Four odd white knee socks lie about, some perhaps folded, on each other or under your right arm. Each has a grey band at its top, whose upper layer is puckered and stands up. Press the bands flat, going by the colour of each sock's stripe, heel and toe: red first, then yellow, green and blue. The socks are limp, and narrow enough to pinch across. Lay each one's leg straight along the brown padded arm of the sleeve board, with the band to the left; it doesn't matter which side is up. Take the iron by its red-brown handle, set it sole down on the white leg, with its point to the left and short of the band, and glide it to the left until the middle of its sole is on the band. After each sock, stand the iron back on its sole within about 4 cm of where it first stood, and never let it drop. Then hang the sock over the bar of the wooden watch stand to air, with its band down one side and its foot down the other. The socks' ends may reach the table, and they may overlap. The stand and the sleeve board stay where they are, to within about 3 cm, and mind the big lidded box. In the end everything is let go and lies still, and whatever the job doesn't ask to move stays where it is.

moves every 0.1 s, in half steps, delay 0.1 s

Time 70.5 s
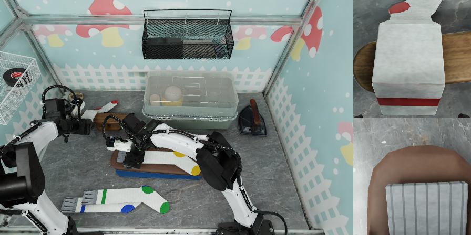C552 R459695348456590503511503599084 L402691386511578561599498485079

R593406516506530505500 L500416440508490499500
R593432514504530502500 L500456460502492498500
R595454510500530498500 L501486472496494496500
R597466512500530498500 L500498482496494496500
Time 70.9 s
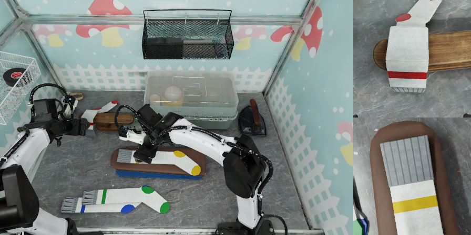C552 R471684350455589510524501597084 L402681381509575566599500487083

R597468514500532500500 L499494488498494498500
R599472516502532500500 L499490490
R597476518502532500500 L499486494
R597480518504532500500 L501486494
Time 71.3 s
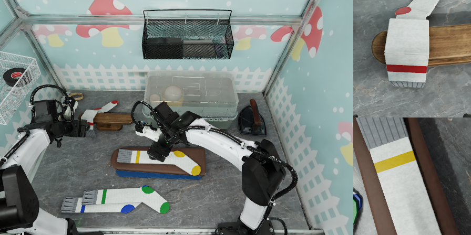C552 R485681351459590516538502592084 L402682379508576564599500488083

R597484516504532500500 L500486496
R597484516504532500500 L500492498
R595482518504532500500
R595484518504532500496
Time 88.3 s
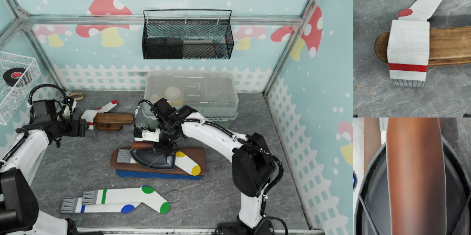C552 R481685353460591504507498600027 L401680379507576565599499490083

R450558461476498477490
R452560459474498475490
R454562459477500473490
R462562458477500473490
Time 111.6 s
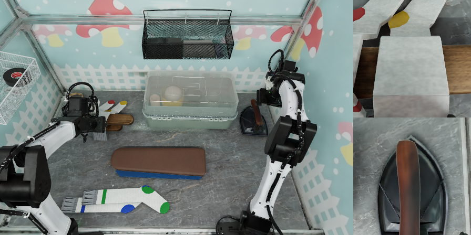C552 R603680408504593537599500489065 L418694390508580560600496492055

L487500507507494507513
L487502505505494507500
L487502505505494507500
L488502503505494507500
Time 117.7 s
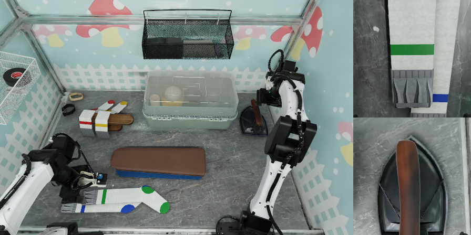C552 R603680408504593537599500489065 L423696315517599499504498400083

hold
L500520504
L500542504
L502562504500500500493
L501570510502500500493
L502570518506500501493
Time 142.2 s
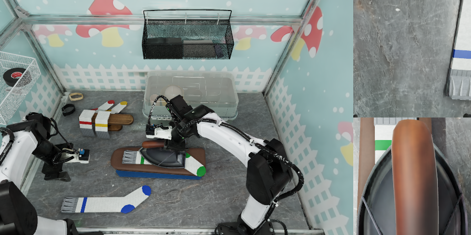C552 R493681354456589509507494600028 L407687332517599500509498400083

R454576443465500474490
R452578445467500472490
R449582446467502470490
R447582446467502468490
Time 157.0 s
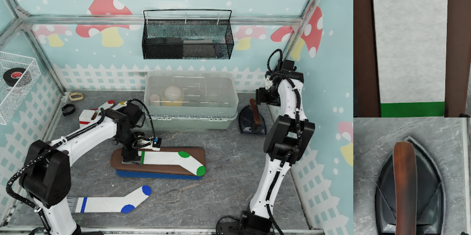C552 R603680410504593536599500490066 L469697351527596497496498400077

L504534498
L502526496
L501520494
L501514492
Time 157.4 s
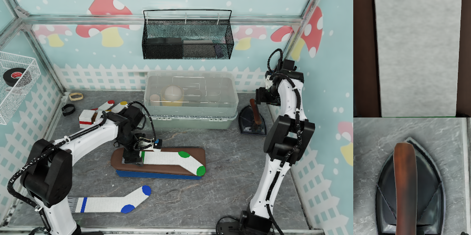C552 R603680410504593536599500490066 L470700352528596499497499400077

L499516490
L499514490
L499514490
L499514490496498500460
L499514488496498500460
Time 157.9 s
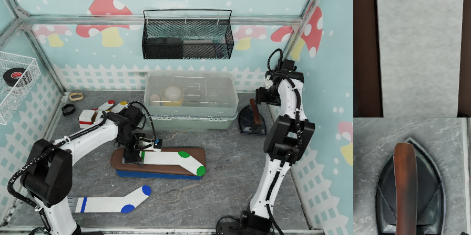C552 R603680410504593536599500490066 L470699352528596499497500400068

L497516490496498502460
L495516489496498504460
L495516489496500504460
L495516489494500503460
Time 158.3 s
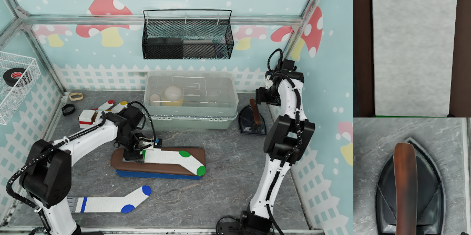C552 R603680410504593536599500490066 L470699352529596500497500400055

L495492489494500501490
L497468490494500497490
L497426490495500489490
L499382490496500479490
L502364496499500474490
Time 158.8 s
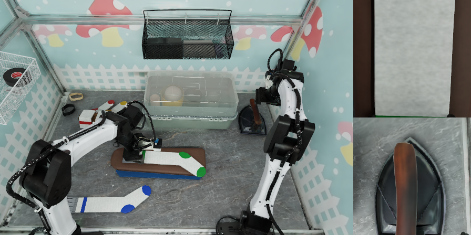C552 R603680410504593536599500490066 L471695351532595496497496400055

L498362496503500472490
L495400491502502480490
L496438485501504488490
L495462487501504494490
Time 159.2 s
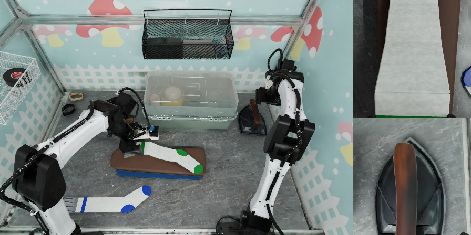C552 R603680410504593536599500490066 L472682352541591496499496400055

L495466493502504496490
L494466497504504496490
L496466500506504497490
L496470502506502497490
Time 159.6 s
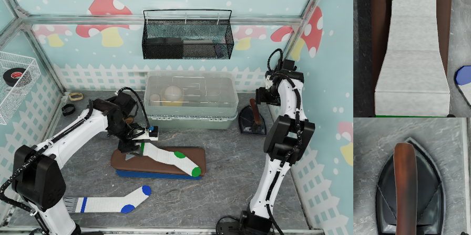C552 R603680410504593536599500490066 L471681351542591495498495400055

L496478502506502497490
L498486502
L500494502
hold
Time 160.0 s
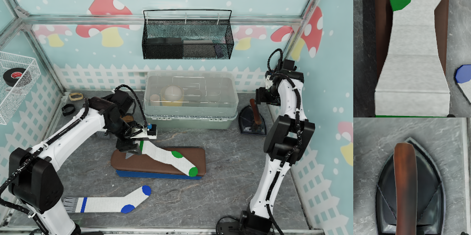C552 R603680410504593536599500490066 L471678351543590496497498400055

hold
L493482511500488496490
L484462520501476492490
L475438530501462486490
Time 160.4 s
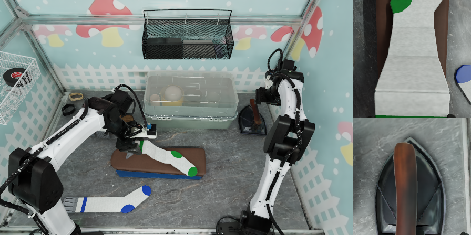C552 R603680410504593536599500490066 L470677351544590497498498400055

L468422533502452484490
L468416533500446482490
L470418533500444480490
L470424533498444480490
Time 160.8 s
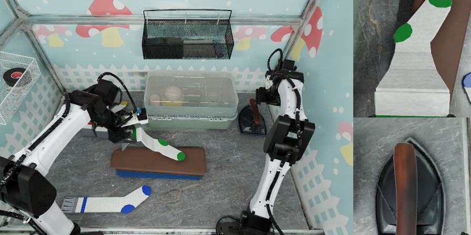C552 R603680410504593536599500490066 L465664357550586511520501402055

L470426535498444480490
L470424539502444480490
L470422541504444480490
L465426545506442483490
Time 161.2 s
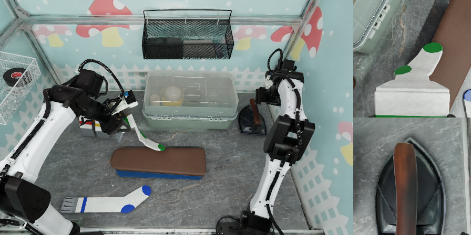C552 R603680410504593537599500490066 L459651362553581527547499412055

L460426554510440483490
L451438561512438485490
L445444569513438487490
L438452576515438490490
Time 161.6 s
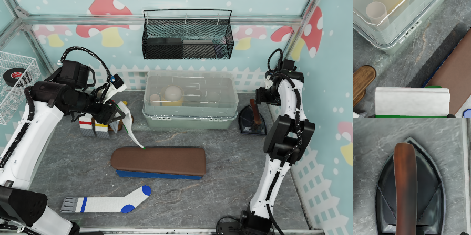C552 R603680410504593537599500490066 L453641368549576543568497427055

L435454582517438490490
L430462587517438492490
L426466591519438492490
L426472595521438494490
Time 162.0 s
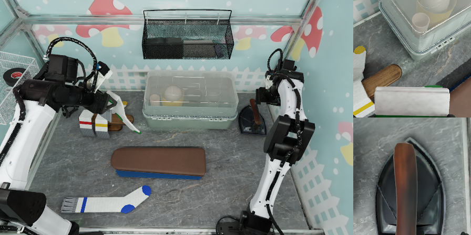C552 R603680410504593537599500490066 L443635377538571559585498447055

L423480598519438494490
L434490608519444496490
L441494617521446496490
L459500622521456496490
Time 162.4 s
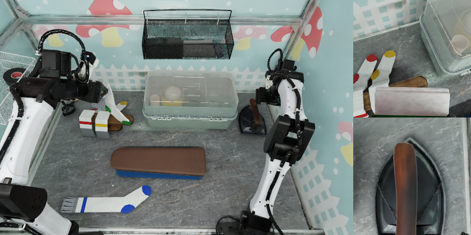C552 R603680410504593537599500490066 L435633386526567569594498467055

L471502624521462496490
L481502625520468498490
L487502621520470498490
L496508618520474498490
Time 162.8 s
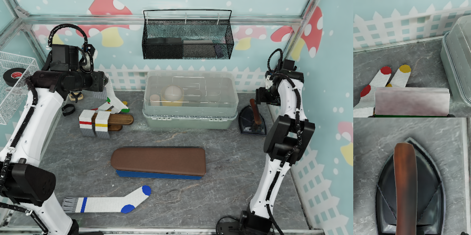C552 R603680410504593537599500490066 L431635403515563576598499481055

L498514614518474500490
L501534603514478499490
L506550593510482499490
L507570571504484500490
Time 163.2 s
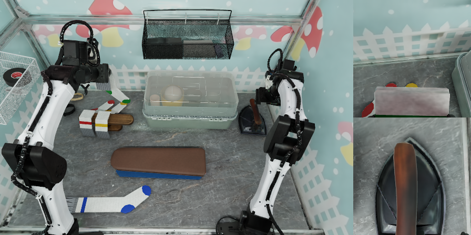C552 R603680410504593537599500490066 L431639415510561579599499488055

L506578559502488500490
L505584545500490500490
L506596537498490502490
L506604519494492501490
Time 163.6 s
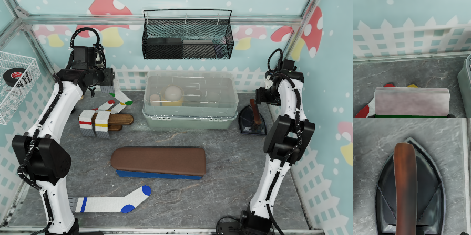C552 R603680410504593537599500490066 L431651420508564577600499491055

L506604503492492501490
L504590478492492501490
L502558458496492502490
L500538440496492502490
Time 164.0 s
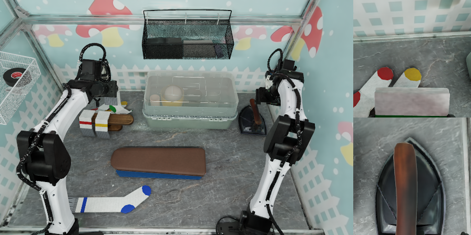C552 R603680410504593537599500490066 L431668416507571570600499491055

L499518438500492502490
L497516437502492502490
L497528437500492502490
L497536437498492502490
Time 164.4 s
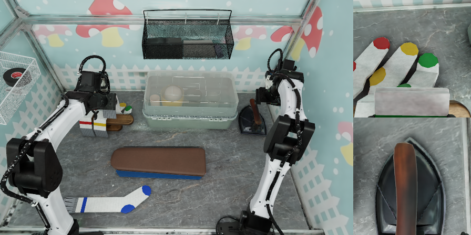C552 R603680410504593537599500490066 L431673403507575565600498491055

L496540439498492504490
L497548451500492504490
L498552464502492502490
L498544482504492502490
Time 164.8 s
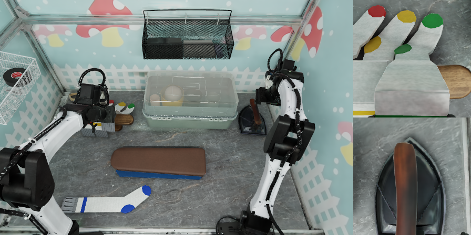C552 R603680410504593537599500490066 L431680392507579561600498492055

L498540498506492503490
L499532508510494503490
L499532510510494503490
L499528508510494503490
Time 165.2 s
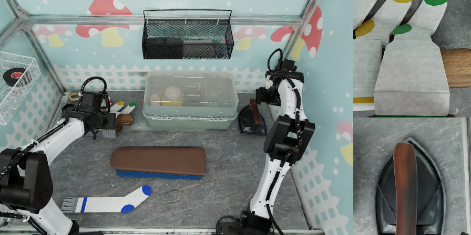C552 R603680410504593537599500490066 L430687389507580559600498492055

L499524510508494503490
L499524510508494503490
L499526510508494503490
L499532506506494503490
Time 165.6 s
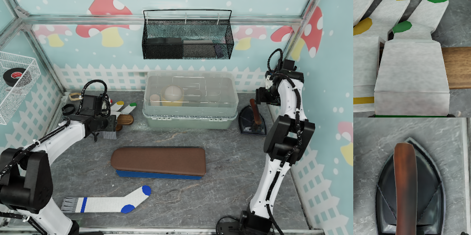C552 R603680410504593537599500490066 L430689389507579561600498492055

L499534506504494504490
L499532506504494504490
L499530508504494504514
L497530506502494504514
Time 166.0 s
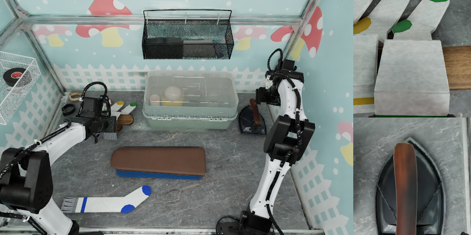C552 R603680410504593537599500490066 L430691389507578562600498492055

L497528506502494504513
L498528504500494504500
L498530502500494504500
L498530502500494504500
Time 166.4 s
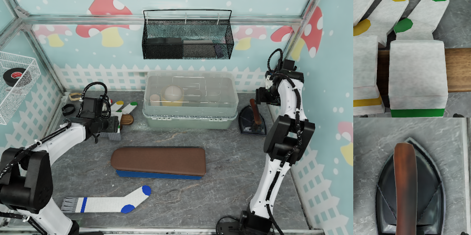C552 R603680410504593537599500490066 L431691389507577563600498492067

L498526502500494504500
L498516502
L498502504
L498498504
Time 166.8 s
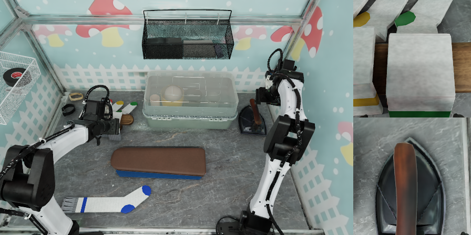C552 R603680410504593537599500490066 L430694389504578562600500494067

L500498500
hold
hold
hold
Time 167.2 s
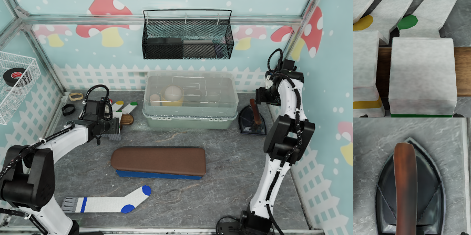C552 R603680410504593537599500490066 L430694390503577563600500495067

L501482476496506500506
L501466456496512500506
L499446432494518499510
L496426419496524500507
L495434413492534501507
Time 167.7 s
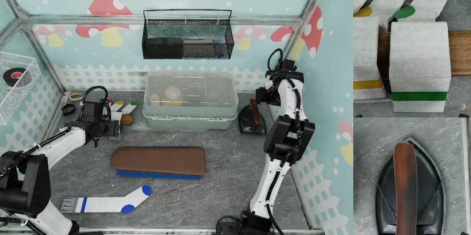C552 R603680410504593537599500490066 L430688383507578562600499490079

L488456406486538503500
L478492401477546506500
L476514399473552507500
L477522397473558509500
